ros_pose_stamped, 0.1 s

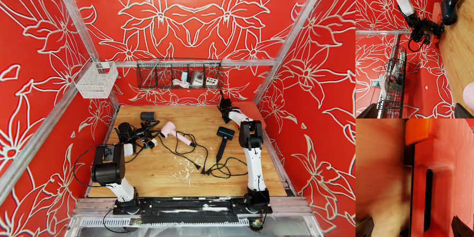R 587 -365 43, 43 -62 -66, 4 -72 70, 87. L 369 185 210, 42 -91 -1, -1 0 -100, 85. Camera -137 68 877, 65 0 -76, -1 -100 -1
right_pose: {position: {x: 0.5866, y: -0.3654, z: 0.0427}, orientation: {x: 0.906, y: 0.100, z: 0.196, w: 0.362}}
right_gripper: {position: 0.0867}
left_pose: {position: {x: 0.3686, y: 0.1855, z: 0.2097}, orientation: {x: -0.154, y: 0.693, z: -0.689, w: 0.146}}
left_gripper: {position: 0.0846}

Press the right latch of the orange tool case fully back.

right_pose: {position: {x: 0.5503, y: -0.3597, z: 0.0650}, orientation: {x: 0.916, y: 0.067, z: 0.134, w: 0.372}}
right_gripper: {position: 0.0869}
left_pose: {position: {x: 0.3685, y: 0.1855, z: 0.2097}, orientation: {x: -0.154, y: 0.693, z: -0.689, w: 0.146}}
